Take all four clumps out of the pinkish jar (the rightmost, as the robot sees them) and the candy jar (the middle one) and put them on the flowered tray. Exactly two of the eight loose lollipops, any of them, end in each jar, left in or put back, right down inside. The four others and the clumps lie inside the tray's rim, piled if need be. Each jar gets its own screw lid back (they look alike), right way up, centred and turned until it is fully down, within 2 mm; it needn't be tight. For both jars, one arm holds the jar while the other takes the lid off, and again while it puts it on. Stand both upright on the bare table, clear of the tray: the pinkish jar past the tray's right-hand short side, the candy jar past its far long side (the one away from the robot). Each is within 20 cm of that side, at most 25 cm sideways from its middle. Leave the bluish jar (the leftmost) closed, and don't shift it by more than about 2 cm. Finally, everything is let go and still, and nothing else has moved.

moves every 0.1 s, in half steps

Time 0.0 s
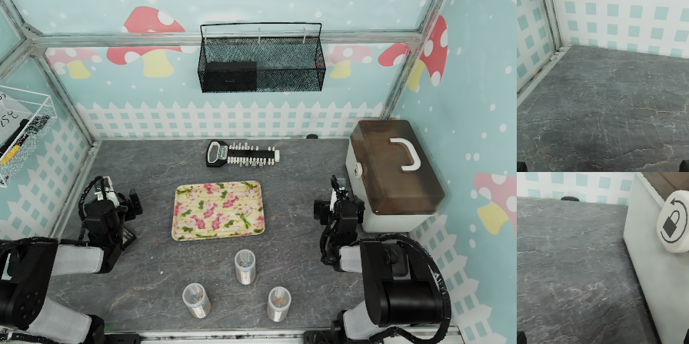C551 R562690381519534592598484486094 L393686380470528591595502531093

R491492494496498500489 L506500498501506502490
R482486490491498501489 L509498496503510501490
R464466478481496500494 L519496492506522501495
R447448473474494500500 L528490491509532503500
R454454473472496501500 L527480494512530504500
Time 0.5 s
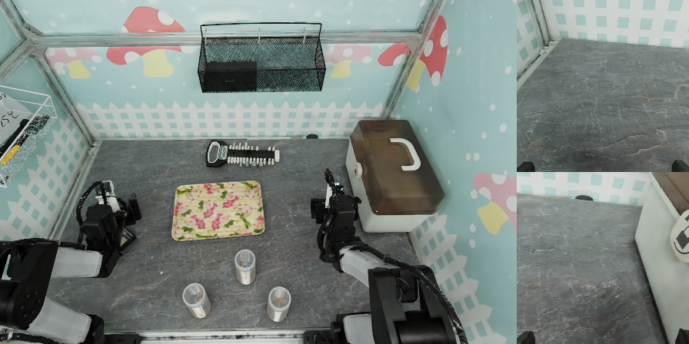C551 R555682379514539591598483492083 L395689378478530593597502523084

R456474462463500502500 L534472497515536505500
R456498447452502500500 L538464497519540504500
R455500446452500500500 L536466496518538505500
R456488443457502499500 L539468494518540505500
R455486438456502498500 L543464493520544506500
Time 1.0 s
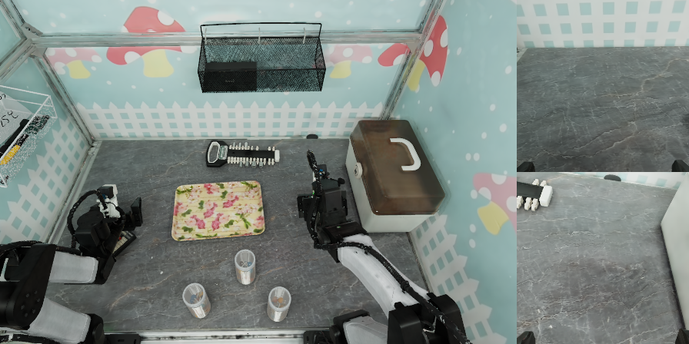C551 R543676373508558581599483502083 L400688376497525597600502503084

R457490442458502498500 L541466493520540506500
R457490437458502498500 L542468492520542506500
R458498435456504498500 L546470489519544507500
R460502438459504496500 L540478488516542506500
R456504436459502496500 L542482487513542506500
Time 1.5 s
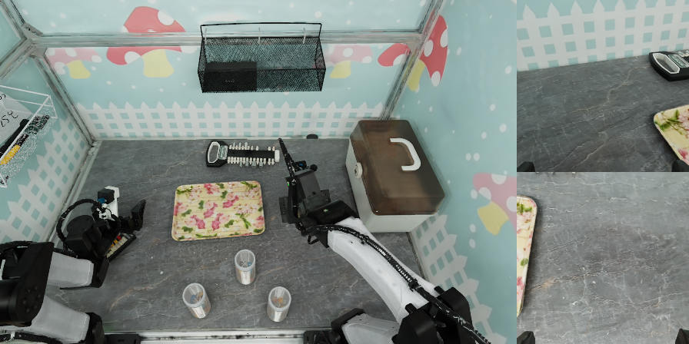C551 R530672364504575567598486511083 L406685375518518597598504481084

R455506431459502496500 L545484485513544506500
R459504436462502496500 L542486484513542506500
R456506436462504496500 L542486484514542507500
R451508432460502497500 L544486483516544506500
R450508434461502499500 L541482486516542506500
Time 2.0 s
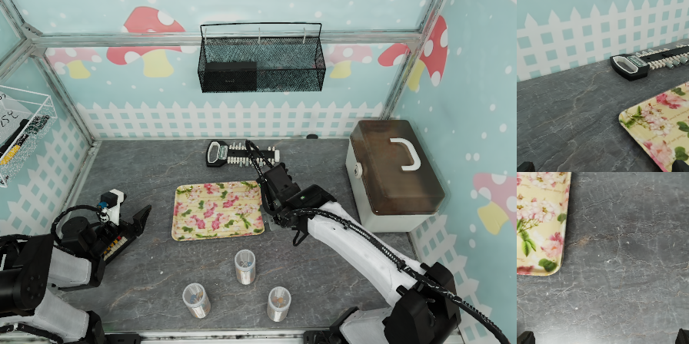C551 R518672354503587549598487517083 L412685372540514591591506459084

R448506431461500499500 L541480486516542506500
R447506429460500497500 L541474486519544507500
R448504431461500499500 L537474488519542507500
R447506429461500499500 L537478488518542505500
R448506427458500498500 L538480485516542506500
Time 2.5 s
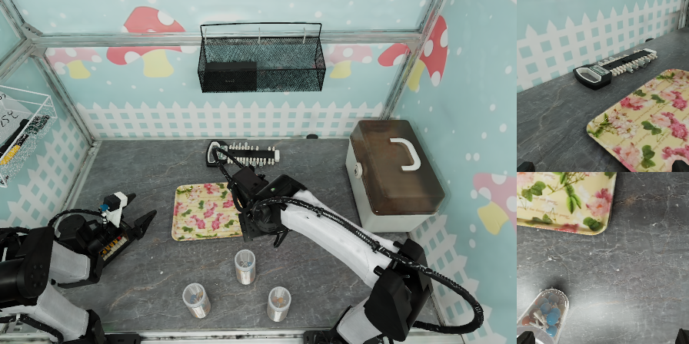C551 R505673344501596529597492524083 L419683370560510580579510440084

R450504430460498497500 L536482486516540506500
R448504431460498497500 L535482484516542506500
R456502433462500496500 L532488484515540505500
R459500436465500497500 L528488484513538506500
R475500447473500496500 L522490486510528505500
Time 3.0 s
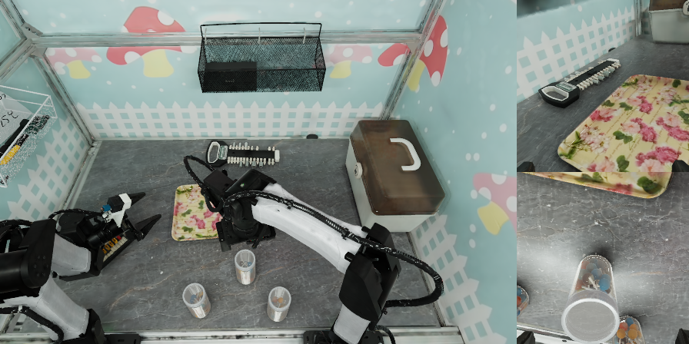C551 R492674335498599511596499528083 L425681368576506565564516425084

R485500455475500495500 L526490485513534506500
R489500462480500494500 L530494483510536505500
R489498469482500495500 L528496484509536503500
R495500474487502494500 L527498483507534503500
R503498479490502495500 L525502484504532502500
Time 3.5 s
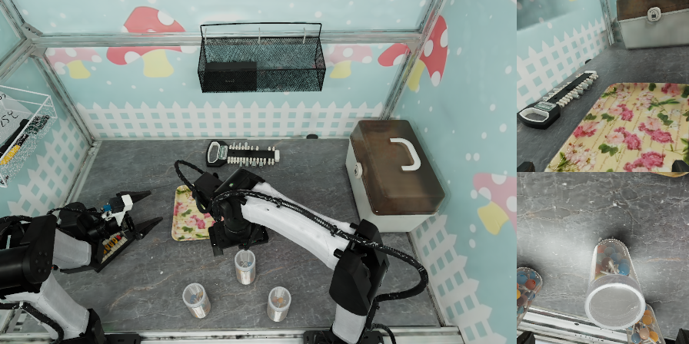C551 R489674331498600503596501529083 L428679366586504552549523416084

R506498484492502495500 L525502484504530502500
R507498486494502494500 L523502485504530502500
R506498487494502494500 L517504486501522502500
R507498488494500494500 L517504489501522502500
R505498490495500496500 L517504489501520502500
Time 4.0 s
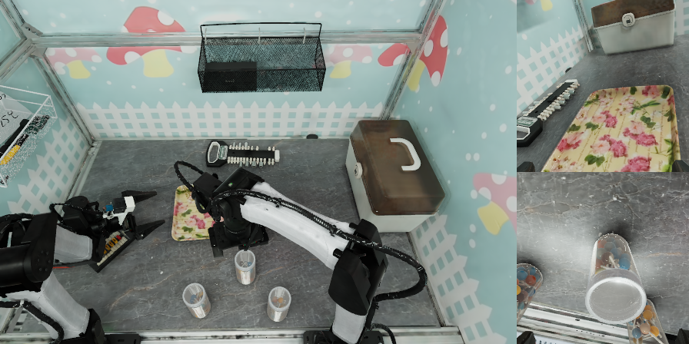C551 R489674330499600501596501528083 L432679364592504540538527411084

R505500492 L513502491500518500500
R504500495 L509502492498512501500
L506504494497508499500
L504502495497506499500
L505496497500506500500
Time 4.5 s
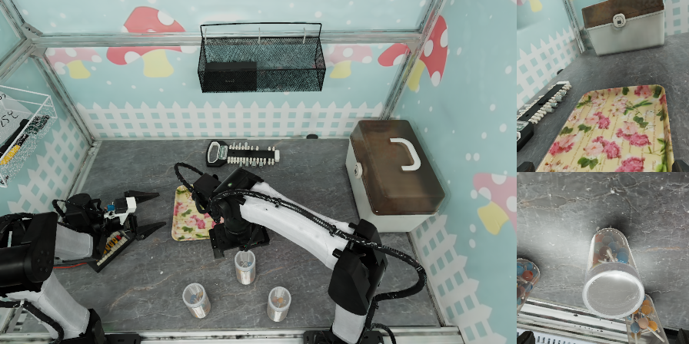C551 R490674329500600499596500528083 L433680364593505536534526410084

L505496497500506500500
L503496498
L502496499
L500496500
L500496500
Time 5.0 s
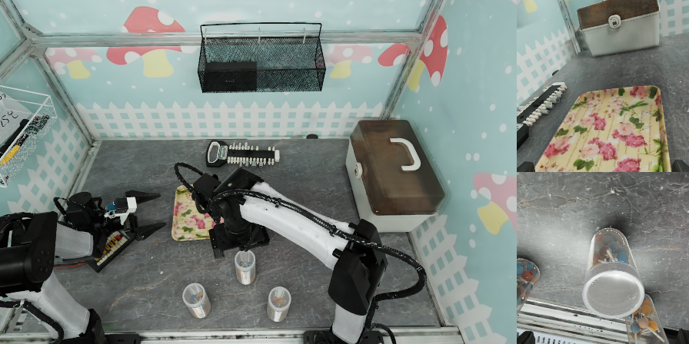C551 R490674329500600499596500528083 L433680363594505534532525409084

L500496500
L500496500
hold
hold
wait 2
R506514498
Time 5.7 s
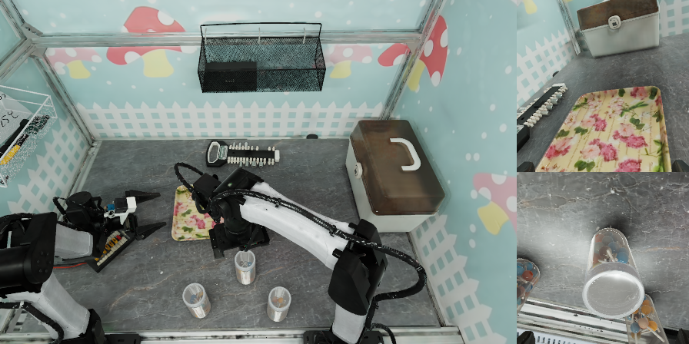C551 R490674329500600499596500528083 L433679363594505534532526409084

R512526497
R519542492
R521542491504500502500
R516530495507500507500
R510516501508500509500
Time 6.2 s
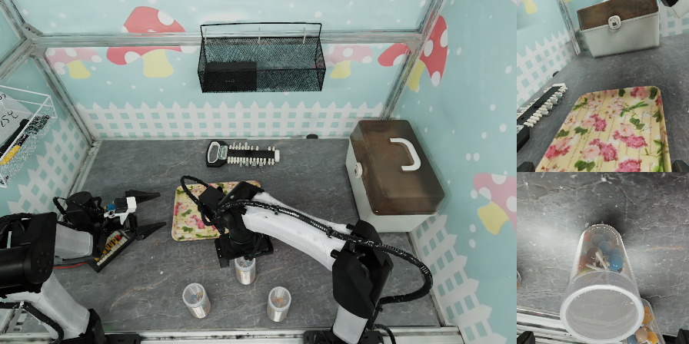C551 R493683327503600498596498528083 L433679363594505534532526409084

R502512506507500510500
R499514506505500508500
R499516503503500505500
R501514502
R501508502
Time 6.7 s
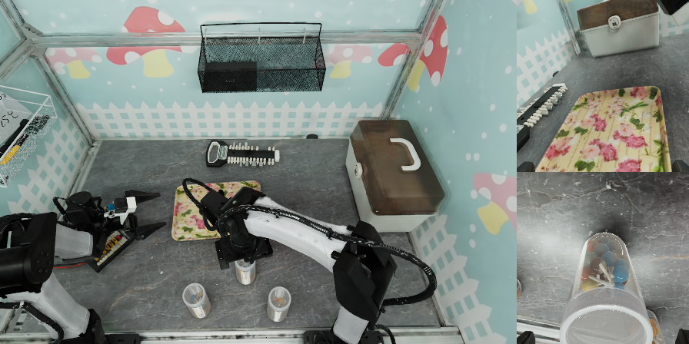C551 R492686327500600500596500528083 L433679363594505534532526409084

R503512501501500502490
R503514501499500498490
R504514500499500498495
R506512498
R506510498
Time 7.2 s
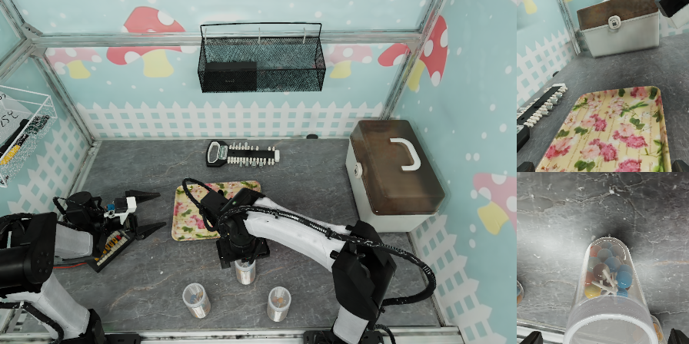C551 R492687328499600501596501528074 L433679363594505534531526409084

R508510497
R509510496
R507510496
R503506498
hold
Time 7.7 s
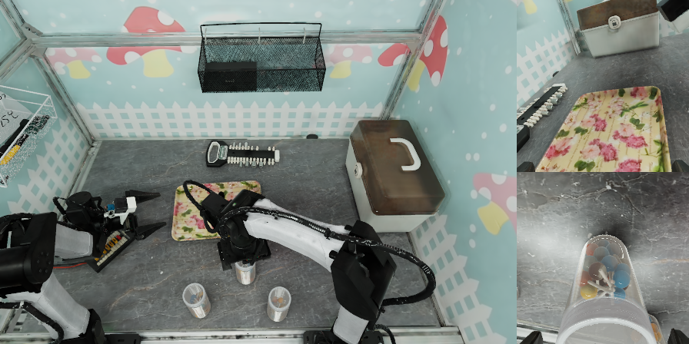C551 R492688327500600500596500528074 L433679363594505534531526409084

hold
hold
R502500499499500498472
R502500499499500498472
R502500499500500500485
R500500500500500500491
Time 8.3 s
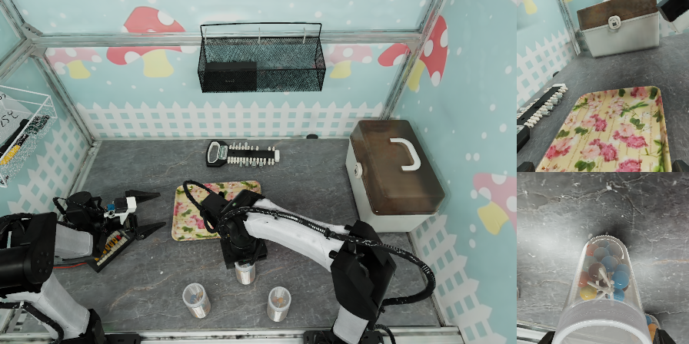C551 R492688327500600500596500528055 L433679363594505534531526409084

R502500499500500500491
R502500499500500500491
R502484499
R500468500
R492434510499500506490
R481404522500500512490
R466412543501500523490
R460438552499498532490
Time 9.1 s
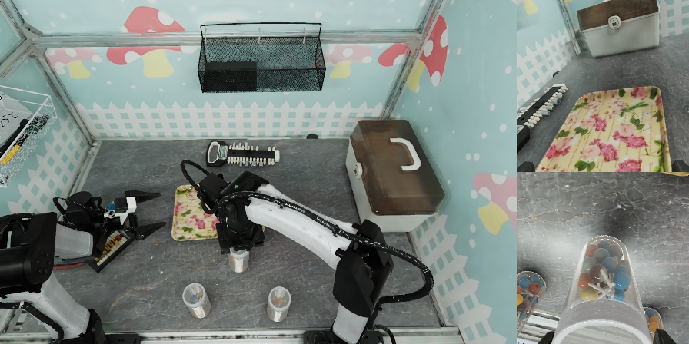C551 R489676333492600501596507527055 L433679363594505534531526409084

R463468546495496529490
R452478550496494534490
R435472559500492540490
R433466558504492543490
R427462564506494546490
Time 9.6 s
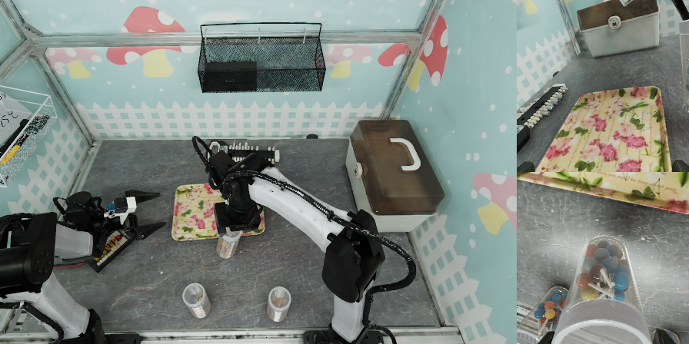C551 R483674343477597497594523525055 L433679363594505534531526409084

R422462567505494549490
R427464564506494546490
R423464569505494549490
R423462569507494551490
R424458566508494549490
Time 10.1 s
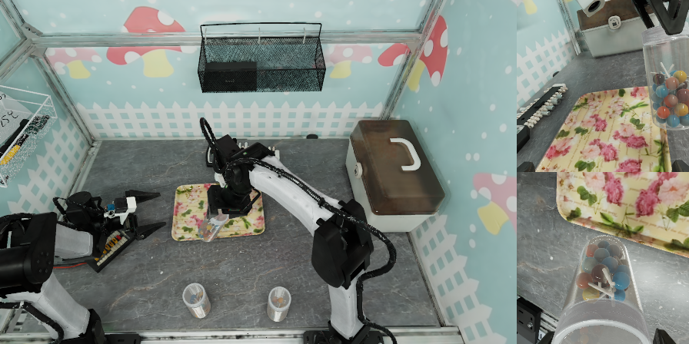C551 R473674354456590496587543523055 L433679363594505534532526409084

R428458561509494547490
R434456552508494542490
R439456546509494540490
R448456541510494537490
R455458537509494532490
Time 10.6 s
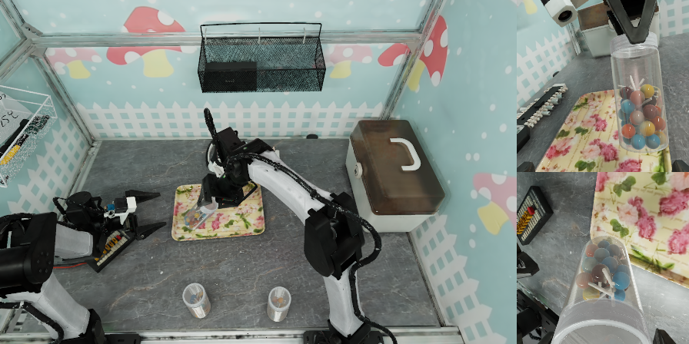C551 R466673362443582495579557523055 L433679363594505534532526409084

R459458532510496530490
R462458529510496527490
R462458527509496525490
R464460528509496525490
R465462530509498525490
